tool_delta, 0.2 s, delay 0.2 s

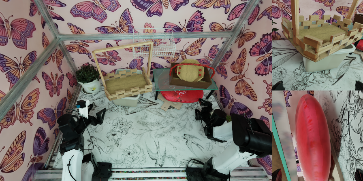R 426 722 455, -5 28 96, 0 96 -28, 90. L -221 592 359, 43 19 88, 90 -18 -40, 91. Camera 800, -1 77 63, 100 1 0

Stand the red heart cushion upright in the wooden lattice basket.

R503489503505500501500 L511505499497502504500
